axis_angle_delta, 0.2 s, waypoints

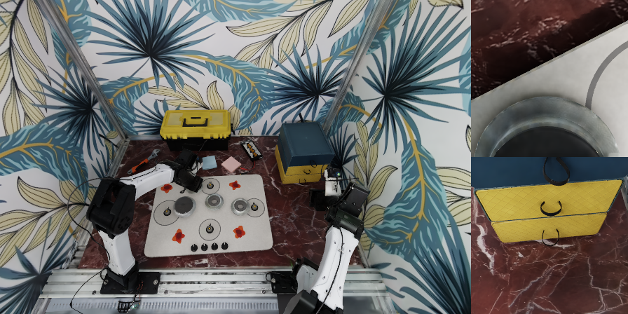R 264 -393 207, 79 -2 -61, -2 -100 1, 75. L 391 120 47, 31 -14 -94, -42 -91 0, 63. Camera -113 -64 888, 62 -1 -78, -1 -100 1

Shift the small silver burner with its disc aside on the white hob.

right position: 0.0 0.0 0.0; gripper: 7.6
left position: 0.0 0.0 0.0; gripper: 5.6
